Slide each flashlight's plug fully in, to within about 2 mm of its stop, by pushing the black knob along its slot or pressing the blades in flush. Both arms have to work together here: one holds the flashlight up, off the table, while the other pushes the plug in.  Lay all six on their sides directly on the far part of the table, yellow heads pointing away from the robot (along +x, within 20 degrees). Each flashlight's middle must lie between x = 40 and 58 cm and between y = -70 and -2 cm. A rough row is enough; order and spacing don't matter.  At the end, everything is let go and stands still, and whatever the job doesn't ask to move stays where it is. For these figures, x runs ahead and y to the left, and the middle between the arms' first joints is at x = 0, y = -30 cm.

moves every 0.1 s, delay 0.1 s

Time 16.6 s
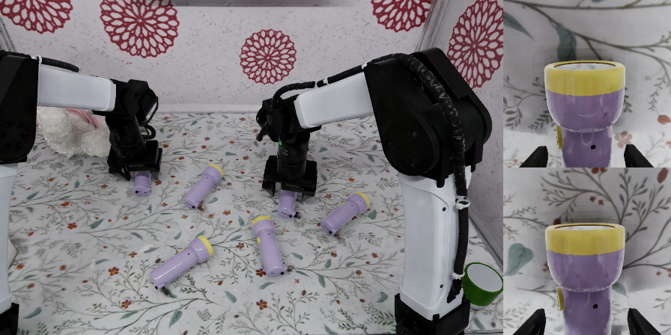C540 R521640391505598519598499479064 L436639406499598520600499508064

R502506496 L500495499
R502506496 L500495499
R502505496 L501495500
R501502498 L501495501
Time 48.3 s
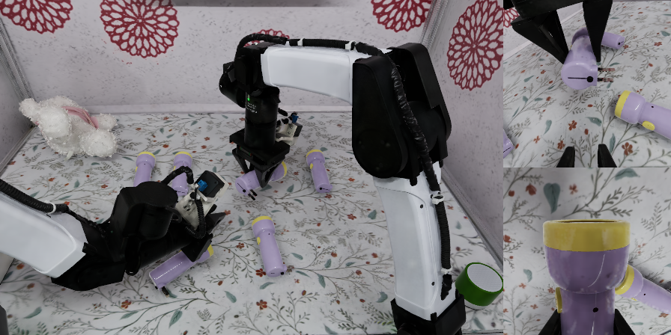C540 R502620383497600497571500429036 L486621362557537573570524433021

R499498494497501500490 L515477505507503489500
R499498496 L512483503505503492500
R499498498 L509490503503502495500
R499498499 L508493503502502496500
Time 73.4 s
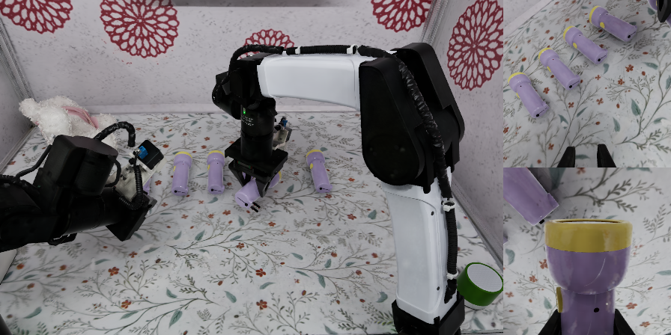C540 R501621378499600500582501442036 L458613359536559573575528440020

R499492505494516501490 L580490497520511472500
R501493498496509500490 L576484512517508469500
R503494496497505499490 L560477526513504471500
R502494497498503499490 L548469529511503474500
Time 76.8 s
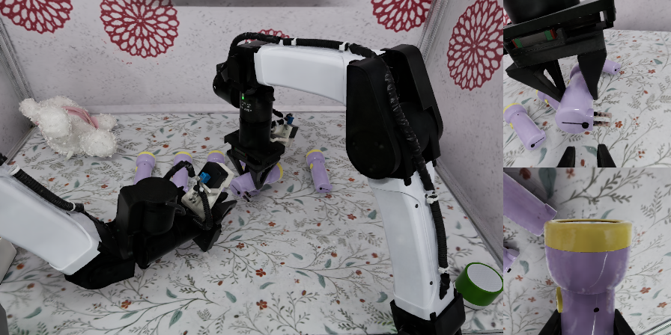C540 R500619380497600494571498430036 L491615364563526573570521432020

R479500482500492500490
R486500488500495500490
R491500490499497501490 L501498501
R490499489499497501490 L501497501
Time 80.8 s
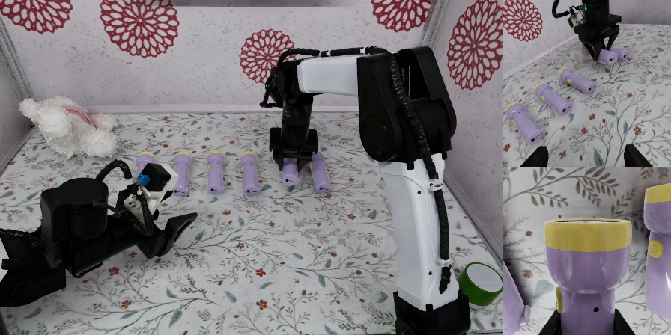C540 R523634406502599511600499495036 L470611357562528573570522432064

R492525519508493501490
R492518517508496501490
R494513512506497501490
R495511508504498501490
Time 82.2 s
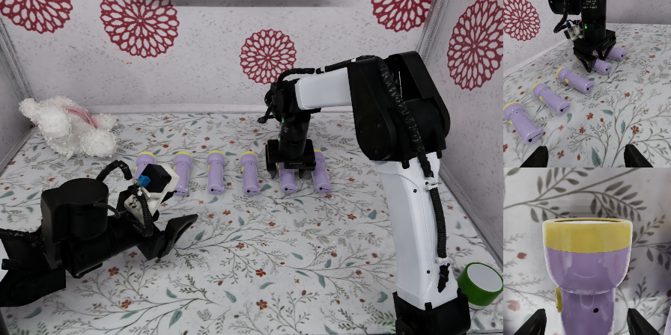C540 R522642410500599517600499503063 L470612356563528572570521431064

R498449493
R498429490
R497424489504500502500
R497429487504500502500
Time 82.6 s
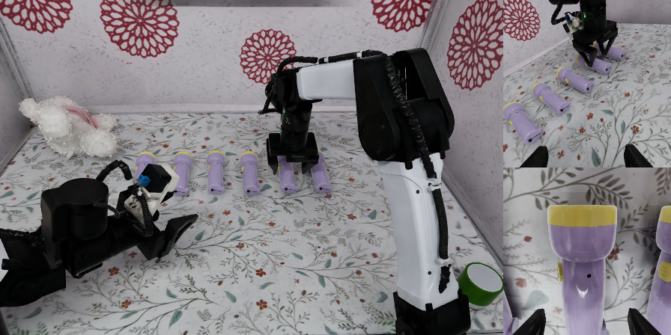C540 R522633408501599515600498503064 L470612356563528572570521431064

R498454487
R499475489
R499486492
R498486496
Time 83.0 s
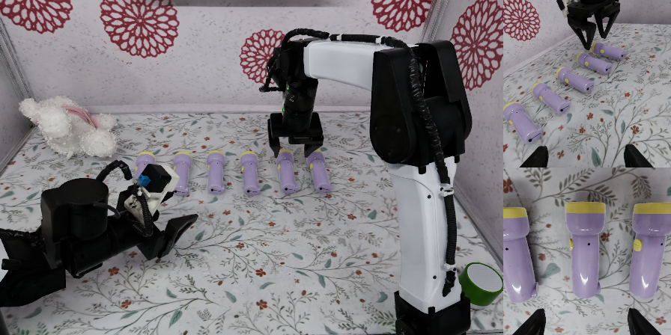C540 R523622405501599516600499504064 L470612356563528572570521431064

R497486499503501501500
R496486500503501502500
R496486501503501502500
R498486501503501502500
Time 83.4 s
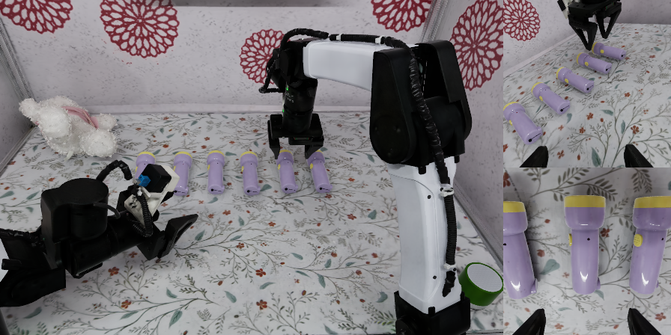C540 R522621405501599515600499503064 L470612356563528572570521431064

R498489502503500501500
R499494501
hold
R500502500
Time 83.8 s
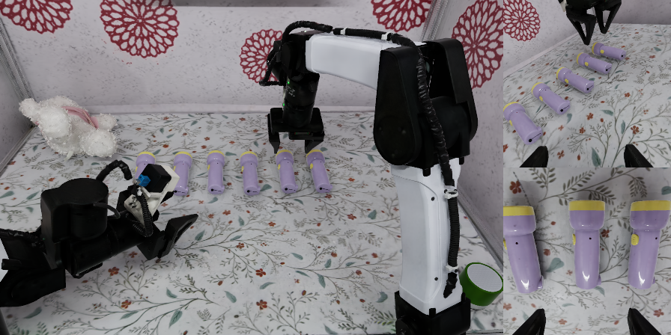C540 R522618405500598518600500503064 L470611356563528572570521431064

R500502500
R500502500
R500502500
R500502500
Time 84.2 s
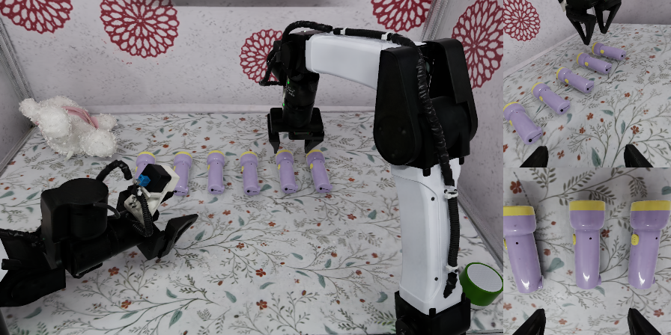C540 R522617405500598518600500503064 L470611356563528572570521431064

R500502500
R500502500
R500502500
R501502500
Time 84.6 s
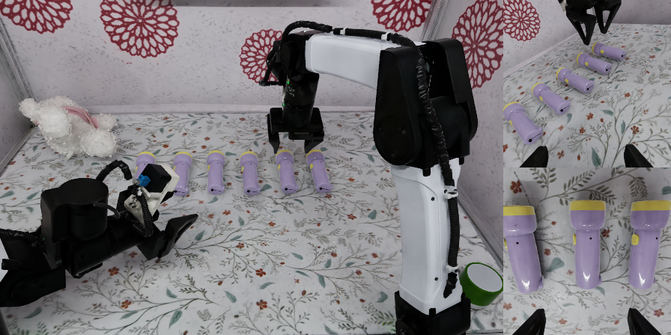C540 R522617405500598518600500503064 L470611356563528572570521431064

R501502500
R501502500
R501502500
R501502500
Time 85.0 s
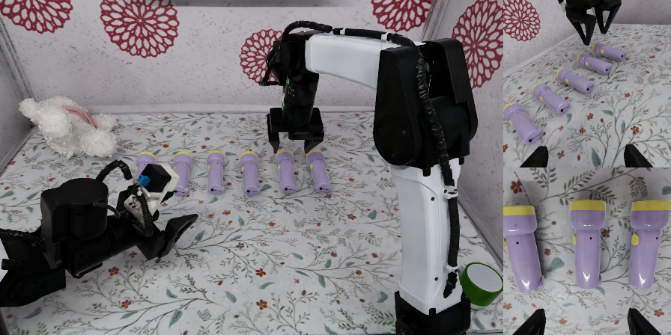C540 R522617405500598518600500503064 L470611356563528572570521431064

R501502500
done
